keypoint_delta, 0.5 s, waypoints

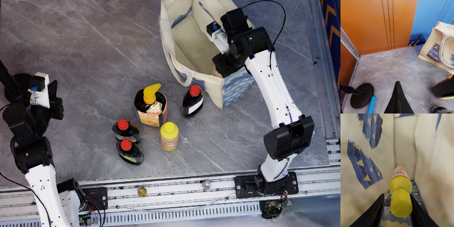R 164 1156 468, -14 98 16, 82 2 58, 47. L -325 1118 391, 21 33 92, 98 -1 -22, 0. Camera 1376, 0 96 27, 100 0 0

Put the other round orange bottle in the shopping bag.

R484449508470484539474480549 L500500500501500500501500500
